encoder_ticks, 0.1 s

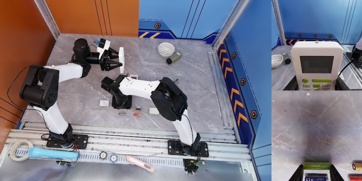R joints 60 122 90 -59 0 58, 199 41 20, 0 -1 -100, 3 -100 1, 43. L joints -13 102 57 46 78 -3, 351 58 246, -1 -100 0, -100 1 3, 54. Camera -162 -40 842, 50 2 -86, 6 -100 1
2736,3439,3076,1381,2042,2706,43,1902,3204,2698,2568,2933,2015,54

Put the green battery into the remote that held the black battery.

2725,3369,3041,1396,2050,2660,40,1902,3204,2698,2568,2933,2015,13
